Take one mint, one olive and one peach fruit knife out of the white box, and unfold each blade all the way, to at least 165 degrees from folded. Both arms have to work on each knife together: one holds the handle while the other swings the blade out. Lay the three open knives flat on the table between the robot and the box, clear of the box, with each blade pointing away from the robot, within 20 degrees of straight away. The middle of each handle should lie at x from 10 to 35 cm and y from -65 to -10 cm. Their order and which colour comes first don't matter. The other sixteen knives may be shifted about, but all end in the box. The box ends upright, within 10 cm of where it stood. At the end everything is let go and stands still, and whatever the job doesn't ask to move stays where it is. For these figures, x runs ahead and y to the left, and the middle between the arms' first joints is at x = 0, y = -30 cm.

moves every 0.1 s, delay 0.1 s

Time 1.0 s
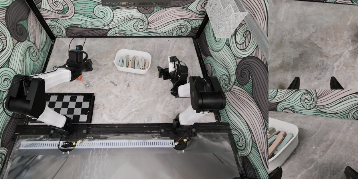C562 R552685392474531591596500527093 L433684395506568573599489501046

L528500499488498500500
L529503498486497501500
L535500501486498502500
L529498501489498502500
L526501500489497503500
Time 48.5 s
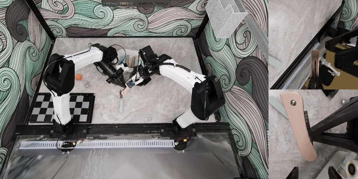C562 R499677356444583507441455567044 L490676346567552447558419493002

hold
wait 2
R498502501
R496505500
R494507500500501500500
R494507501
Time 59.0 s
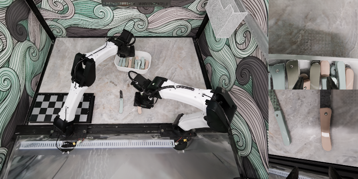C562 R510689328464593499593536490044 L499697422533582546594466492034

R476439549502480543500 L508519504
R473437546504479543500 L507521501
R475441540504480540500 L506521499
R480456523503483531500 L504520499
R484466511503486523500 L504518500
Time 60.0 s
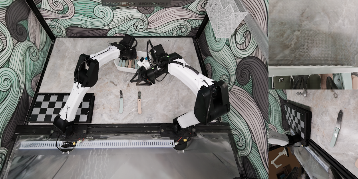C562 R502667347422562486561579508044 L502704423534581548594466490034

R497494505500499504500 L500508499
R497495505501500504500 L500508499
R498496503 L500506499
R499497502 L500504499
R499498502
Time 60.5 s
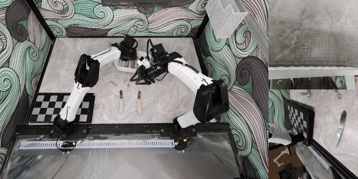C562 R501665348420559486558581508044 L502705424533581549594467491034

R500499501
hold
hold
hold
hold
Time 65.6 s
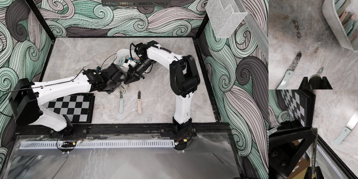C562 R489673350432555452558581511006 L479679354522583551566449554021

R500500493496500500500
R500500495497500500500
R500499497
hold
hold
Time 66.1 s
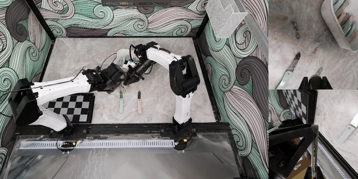C562 R489673348431553450557582509006 L479679355523582552566448554021

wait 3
R498502500
R495504500500499499500
R495504500
R496503502
R498503504
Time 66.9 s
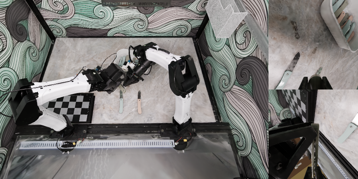C562 R488674346433553448557581508006 L479679355523582552566448554021

R498502505
R498502505
R498502505
R498501505
R499500504
R499499504
R500499503
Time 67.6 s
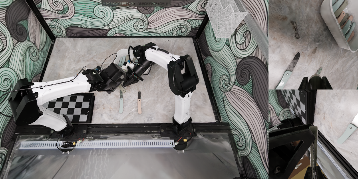C562 R488674347432553449557581508006 L479679355523582552566448554021

hold
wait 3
R500502499499499499500
R498503498
R498503498
R498502496499498499500
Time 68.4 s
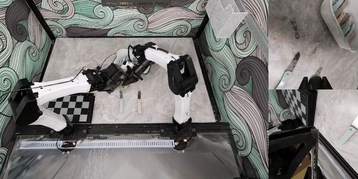C562 R487675348432553449557581508006 L479679355523582552566448554021

R497502495
R496503494499497499500
R498503494
R499502496
R500501496
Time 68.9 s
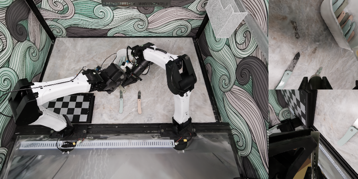C562 R486675347433553447558581509006 L479679355523582552566448554021

R500500496
R500500496
R501500496
R501500496
R500500497
R500500498
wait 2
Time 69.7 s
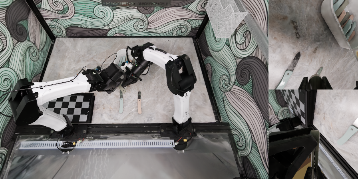C562 R486675347434553447558581509006 L479679354523583552566448554021

hold
hold
R500501500500500500494
R500501500500500500494
hold
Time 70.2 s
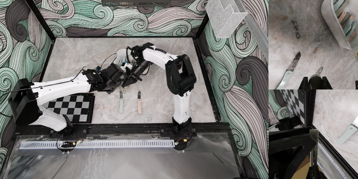C562 R487676347435554446558581509001 L479679354523583552566448554021

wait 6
L501500501501500500525
L500500501501500500525
L500499501501500500521
L498501499
L497502498
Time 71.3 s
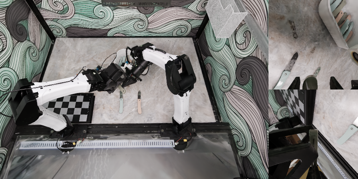C562 R486676346435554446558581510001 L480678355524581553565446553044

L496502498
L491495498
L486488497
L485483496
L485481497
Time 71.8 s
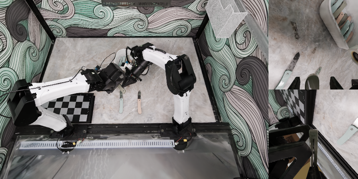C562 R486676346435554446558581510001 L476676354523582553565447554044

L490487498500517509500
L496492499502534517500
L500495499504553524500
L503497497506566527500
L505498497509576528500
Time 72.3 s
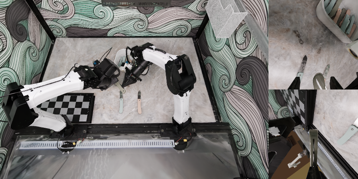C562 R486676346435553446558581510001 L473674355525585547589461525044

L507499496511581527500
L509499495514584525500
L510500495516586522500
L510500495519587518500
L510499496521588515500
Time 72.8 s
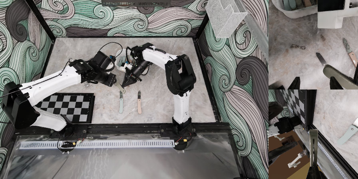C562 R486676346435553446558581510001 L471675355534588533578494437044

L511498496524588511500
L512497496527589508500
L512496495530587504500
L512496495531585501500
L513495495528574498500
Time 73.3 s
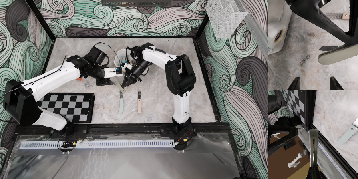C562 R486676346435553446558581510001 L470676356546587518484528405044

L513495495524563496500
L515498495516543495500
L517499496509527494500
L515499496503516494500
L513499497500510494500
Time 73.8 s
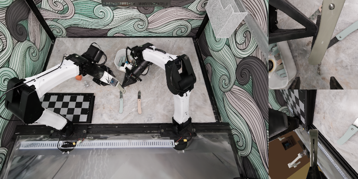C562 R486676346435553446558581510001 L472676356552585513449543426044

L511499496499506495500
L510498496498505495500
L509499496497504495500
L508499496497504496500
L508499496497503496500
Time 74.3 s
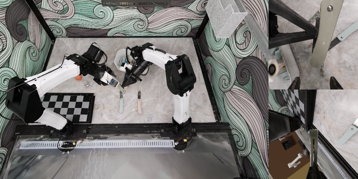C562 R486676346435553446558581510001 L473677356554584511447544428044

L506498497498502497500
L504497499
L502498500
L501498501
hold
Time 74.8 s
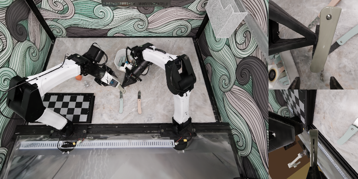C562 R486676346435553446558581510001 L474676356556582509447544428044

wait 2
L502503501499499500500
L504507500
L505509500498498500500
L504507499
L503509498497498500500
L502511497496498500500
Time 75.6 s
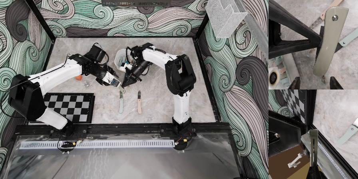C562 R486676346435553446558581510001 L476677357557582509448545428044

L503513496496498501500
L503513495495498501500
L501511495496498501500
L499510495497498501500
L498508495497498501500
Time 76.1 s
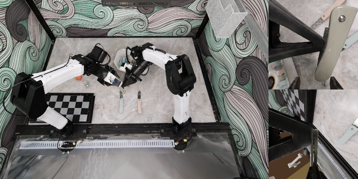C562 R486676346435553446558581510001 L478679357557582509448544426044

L498508494497499501500
L498508494497499501500
L498508494497499501500
L498507495
L499504497
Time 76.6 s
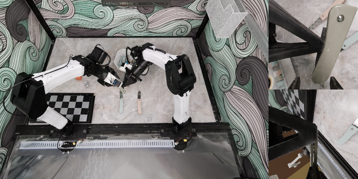C562 R486676346435553446558581510001 L477681356556582507449542425044

hold
hold
hold
R499500500 L500500500500500500460
R499500499 L500500500500500500460
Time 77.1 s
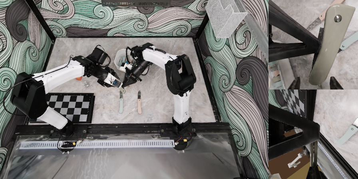C562 R486676346435553446558581510001 L477681356556582507449541424024

L500500500500500500477
L501499501501501500480
R500499500502503500499 L499501499498497499480
R500499501504505500499 L496502497495493499480
R502497502508510500499 L493505492490486498490
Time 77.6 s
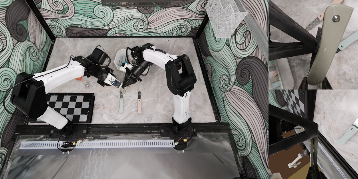C562 R486676346433553447558581508001 L477682355556583506450539423021

R502494503511514501499 L490505490486479498490
R502492505515516501499 L488504487484474498490
R501491509517517501500 L486503487483471499490
R500492512517518501500 L486504488482470500490
R499493512517518501500 L486505487481469500490
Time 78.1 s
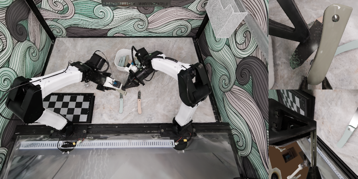C562 R489675344424557469558581507001 L475685347558581503475521406021

R499494511517519500500 L488505485481469500490
R499494511517519500500 L488504485481468500490
R499494511518519500500 L490503484480467501490
R500494513518520500500 L491502485480466501490
R500494513519520500500 L493501486480466501490
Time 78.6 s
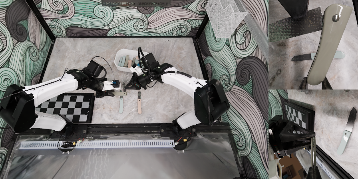C562 R491674343419559492558581506001 L473687338559581502503500400021

R500494513520520500500 L495500486480466501490
R500494514520521500500 L497498487480466500490
R500493513520521500500 L499496488480465500490
R501492513520521501500 L502493489481465499490
R502492513520521501500 L504491490481465499490
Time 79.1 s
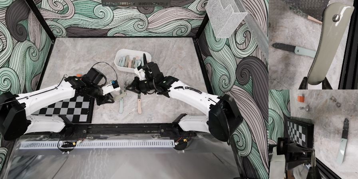C562 R492673342421557520560580507001 L473688329558581500536475410021

R503492511519521501500 L506490491482464499490
R503492511519521501500 L507489492482465499490
R504492510518522501500 L509487494483465498490
R505492511517523502500 L511486497484465498490
R506492511515521502500 L510486501487469498490
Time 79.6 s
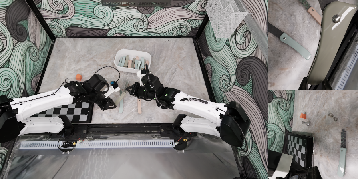C562 R492672341426551545560579510001 L476686320558582498563454437021

R507492512513519502500 L509486505491472498490
R506490513510515502500 L507486511497479498490
R506490514508512502500 L504487515501485498490
R506491513506510502500 L501489517504489499490
R506491512505509502500 L500490517506491500490
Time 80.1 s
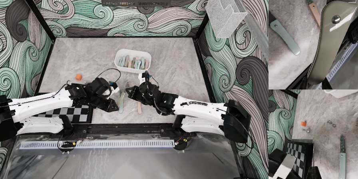C562 R492672341430547554561578511001 L479685317559580497571446455020

R506492512505508502500 L500491516506493500490
R506492511504508502500 L499491515506493500490
R505493510504507502500 L498492514506494500490
R504495508503506501500 L498494511505496501490
R503498505502504500500 L498497508503497501490
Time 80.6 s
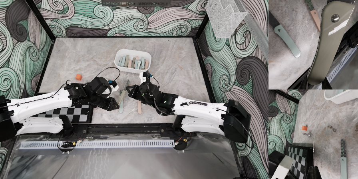C562 R493670343433543560560579510001 L480683319560580503573447457020

R503500502 L498500504
R502502500 L498501502
R502502500 L498502501
R502502500 L498501501
R501503500 L498502501
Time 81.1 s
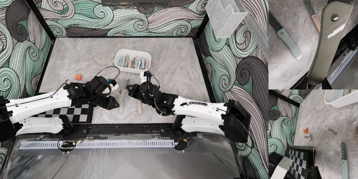C562 R493669344434542562560580510001 L480682320560580505573448456020

R501502500 L498502501
R501502499 L498502501
R501503499 L498502500
R501503499 L498502500
R501503499 L498502500
R501503499 L499502500
R501502499 L499502500
R501502499 L499502500
R501502499 L498502500
R503501497499499498530 L498502500
R506499495499499498530 L498502500
R516493491497494494519 L504505498498498503490
R523484489494489491500 L514505492496498503490
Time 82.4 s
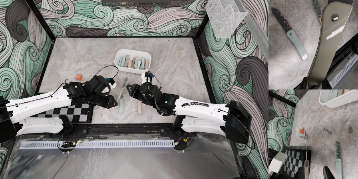C562 R497672342437547562565576508029 L477684323556583509578451462020

R533480493486479488500 L525514491491491510490
R537478496478469487500 L533520491488483516490
R536485494474463498500 L538526493485476521490
R530490483472458512500 L537530493484471523490
R513496473477462520500 L533532492484469525490
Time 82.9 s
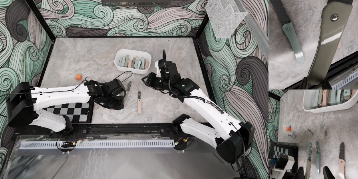C562 R521667351440569541576565500030 L489693322532594505594468486020

R499485473486468527500 L528533489484469526490
R486475478497476525500 L517532487486475523490
R483469488504484520500 L507532486488482520490
R483472496506489515500 L496526485490490515490
R486475502506493512500 L494522485492496511490
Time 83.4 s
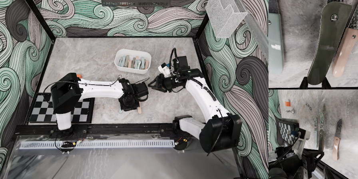C562 R523670343425565513565576501030 L499705323507600498598494520020

R488476505506495511500 L495514486494500507490
R489477506506495510500 L498508487495502504490
R491481505505496509500 L500505487496503502490
R493487504503497507500 L500505487496503502490
R495493502501498504500 L500505488496503502490
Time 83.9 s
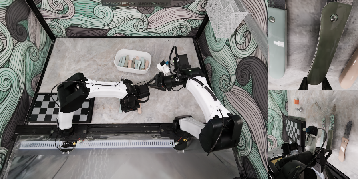C562 R521665344419558512559580508030 L498707322502600496597499523020

R497496502 L500505489496503502490
R499498502 L500503491496502501490
L500501494
L501500497
hold
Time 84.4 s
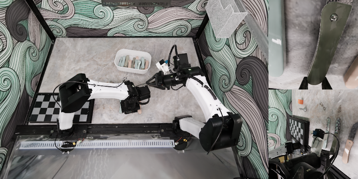C562 R520664344418556512557581509030 L498708319501600492598501522020

hold
hold
hold
hold
L500500500501500500526
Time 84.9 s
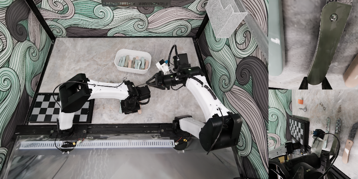C562 R520664344418557512558581509030 L498708319501600492598500521020

L500500501501500500526
L500500501501500500521
hold
hold
hold
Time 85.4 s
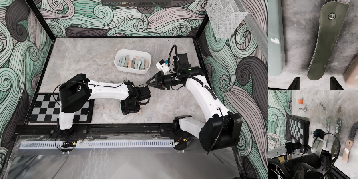C562 R520664344418557512558581509030 L498708319501600492598501521045

L500485503502500500500
L500470504503500500500
L500450511508500501500
L498436516513500502500
L494436518514500502500
L490443517514500503500
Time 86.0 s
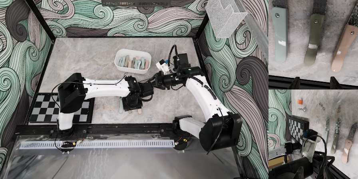C562 R520664344419557512558581509030 L501694324502600502598498520045

L486465511509499504500
L486481505506499505500
L489490502503499503500
L493491501
L496491502
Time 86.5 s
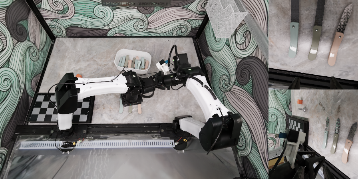C562 R520664344419557512558581508030 L498687326497600508598502520045

L497491502
L498491501
L499492501
L499496501
hold
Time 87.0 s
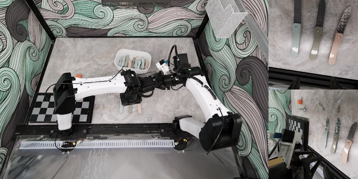C562 R520664344419557512558581508030 L498685326498600510598500520045

hold
hold
hold
hold
hold
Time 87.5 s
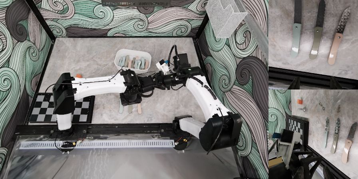C562 R520664344419557512558581508030 L498685326498600510598500521045

hold
hold
hold
hold
hold
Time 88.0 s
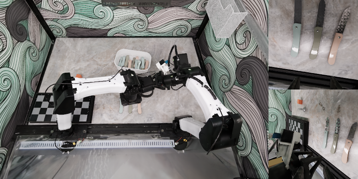C562 R520664344419557512558581508030 L498685326498600510598500521045

hold
hold
hold
hold
hold
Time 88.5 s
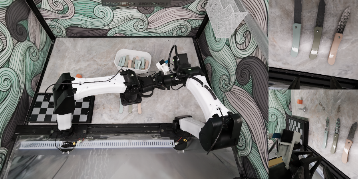C562 R520664344419557512558581508030 L498685326498600510598500521045

done
